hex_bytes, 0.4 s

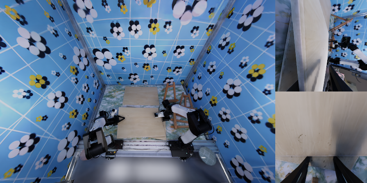R 240 881 357, -20 98 -1, -8 0 100, 60. L -164 798 314, 85 42 33, 42 -90 5, 41. Camera 905, -2 77 64, 100 3 0

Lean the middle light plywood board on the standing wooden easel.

78E7ED7C28087868205A683190A7D281C824825CFC
